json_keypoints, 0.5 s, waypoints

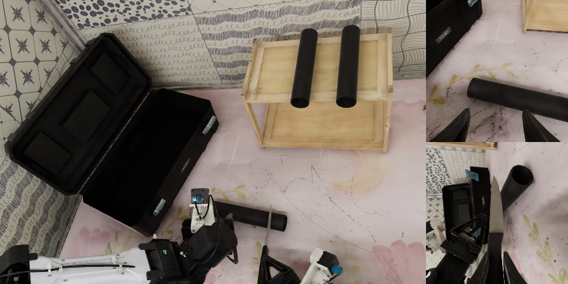R 200 -32 80, 74 63 -26, -18 -18 -97, 18. L 286 96 83, 79 8 -61, 9 -100 -1, 61. Camera 0 -205 866, 50 36 -79, 19 -93 -30
{"right": {"points": [111.2, -107.2, 110.5, 203.2, -28.6, 98.4, 196.2, -35.6, 61.2]}, "left": {"points": [190.9, 86.3, 155.9, 289.2, 55.3, 82.3, 282.2, 136.0, 83.5]}}

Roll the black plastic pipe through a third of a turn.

{"right": {"points": [113.1, -98.4, 113.8, 208.4, -26.0, 100.4, 205.1, -28.0, 80.8]}, "left": {"points": [193.8, 82.0, 137.9, 297.3, 29.3, 87.9, 306.9, 108.9, 88.0]}}
